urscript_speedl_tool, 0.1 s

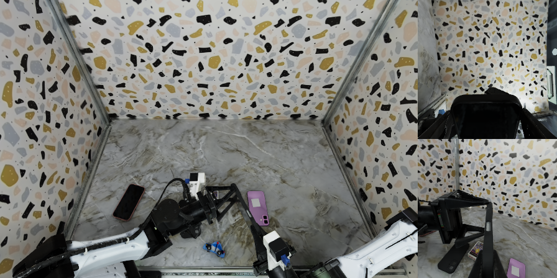R 129 597 211, -41 -2 91, 91 -12 41, 9. L 71 614 312, 90 -13 41, -11 -99 -7, 74. Camera 889, 1 76 65, 100 -1 0

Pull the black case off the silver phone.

speedl(in_tool([0.005, 0.003, 0.002, 0.00, 0.00, 0.00]), a=5) # right
rq_move(255) # right
speedl(in_tool([0.000, 0.000, 0.000, 0.00, 0.00, 0.00]), a=5) # left
rq_move(91) # left
